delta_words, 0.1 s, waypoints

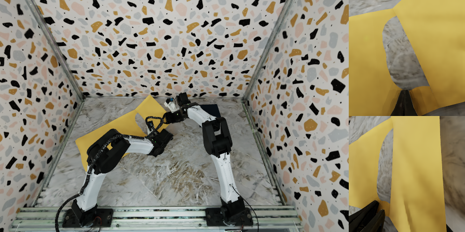R -34 820 646, -68 71 19, 67 50 54, 58. L -122 861 563, -33 55 77, 93 5 36, 0. Camera 875, 2 77 64, 100 -2 0

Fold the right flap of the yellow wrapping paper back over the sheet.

R left 18 up 48 near 11 tipaway 3 tipleft 1 open 1 L left 5 up 19 near 1 tipaway 1 ccw 1
